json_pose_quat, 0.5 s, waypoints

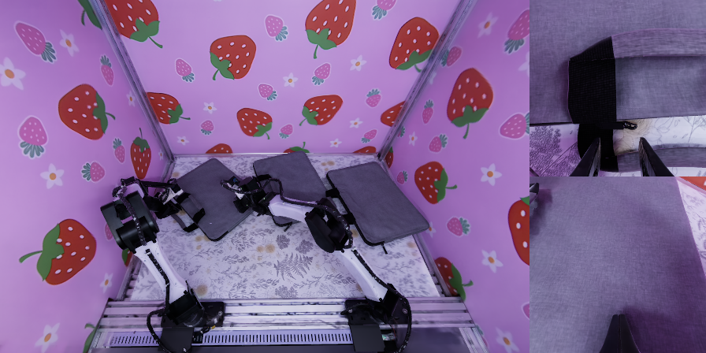R 441 188 46, 51 59 -63, 75 -66 0, 0. L 403 463 35, 34 -41 -85, -77 -64 0, 34. Camera -123 63 879, 64 0 -77, -1 -100 -1
{"right": {"position": [0.441, 0.188, 0.046], "rotation": [0.179, -0.822, -0.372, -0.392], "gripper": 0.000}, "left": {"position": [0.403, 0.463, 0.035], "rotation": [0.117, 0.870, -0.408, 0.252], "gripper": 0.034}}

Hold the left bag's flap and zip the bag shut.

{"right": {"position": [0.438, 0.185, 0.032], "rotation": [0.173, -0.828, -0.375, -0.380]}, "left": {"position": [0.401, 0.455, 0.023], "rotation": [0.127, 0.869, -0.409, 0.246]}}
